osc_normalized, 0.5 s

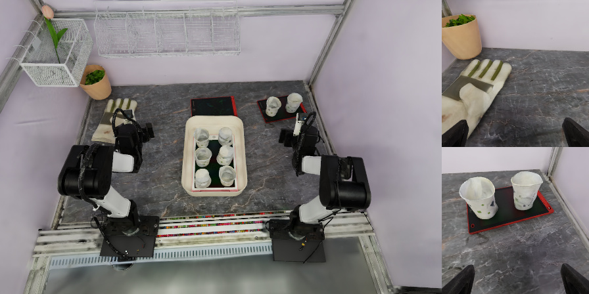R 395 -328 97, 89 -7 -45, -6 -100 4, 92. L 390 342 111, 91 24 -32, 24 -97 -4, 92. Camera -171 -7 916, 50 -1 -87, 2 -100 2

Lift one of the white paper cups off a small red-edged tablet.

[0.360, 0.131, 0.071, 0.045, 0.351, 0.006, -1.00, 0.000, 0.000, 0.000, 0.000, 0.000, 0.000, -1.00]
